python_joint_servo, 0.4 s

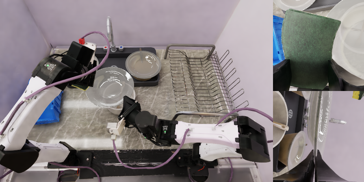R joints 75 76 42 18 29 -82, 204 41 246, 69 70 -20, 14 15 98, 5. L joints -32 78 94 -72 -27 -12, 276 211 311, 68 11 -72, -11 -96 -24, 53. Camera -121 9 860, 51 -3 -86, -2 -100 2
right.servo_j([1.316, 1.326, 0.734, 0.321, 0.507, -1.436])
right.gripper.move(0.005)
left.servo_j([-0.567, 1.357, 1.649, -1.262, -0.468, -0.209])
left.gripper.move(0.053)

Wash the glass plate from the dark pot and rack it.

right.servo_j([1.320, 1.354, 0.669, 0.507, 0.514, -1.445])
right.gripper.move(0.000)
left.servo_j([-0.263, 1.184, 1.514, -1.167, -0.236, 0.092])
left.gripper.move(0.030)
